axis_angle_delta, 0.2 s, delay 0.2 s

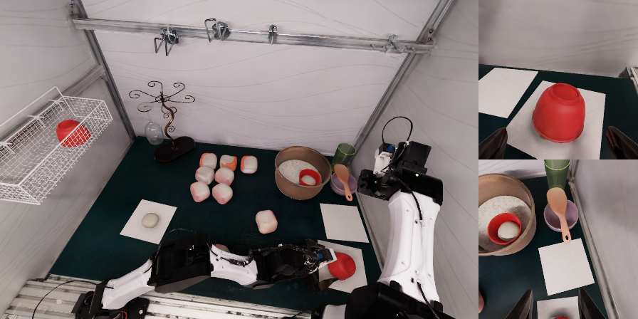R 350 -425 288, 63 -14 -77, -21 -98 0, 41. L 177 -337 88, 29 -93 -22, -96 -28 -7, 94. Camera -91 -58 804, 69 4 -72, 10 -99 4

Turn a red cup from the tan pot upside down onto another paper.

right position: 0.0 0.0 0.0
left position: 0.8 -5.1 -2.4; rotation: 0.63 -0.78 -0.01 13.0
